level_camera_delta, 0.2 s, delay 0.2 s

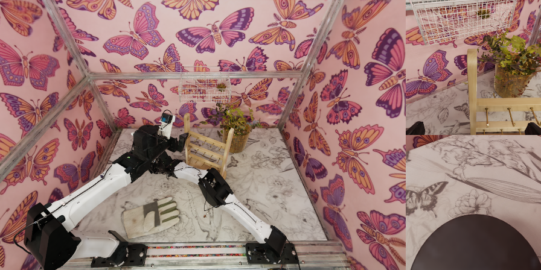R -304 826 578, -68 51 52, 61 1 79, 70. L -112 513 512, 45 23 86, 89 3 -46, 91. Camera 851, 0 72 69, 100 0 0

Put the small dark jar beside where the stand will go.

R499508499500499500489 L500500500
